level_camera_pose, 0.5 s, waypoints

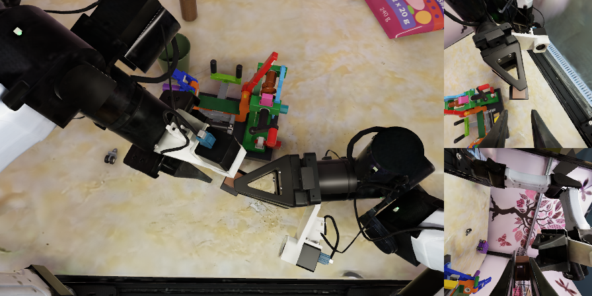R 27 477 156, -100 0 -6, 1 -98 -22, 22. L -22 435 173, 63 76 -17, -46 18 -87, 32. Camera 712, -1 91 41, 100 1 0
R507619289400500494501402478022 L494609293563576483454518413032

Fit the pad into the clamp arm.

R506614290400504494497401485000 L470613311586550509504511401031
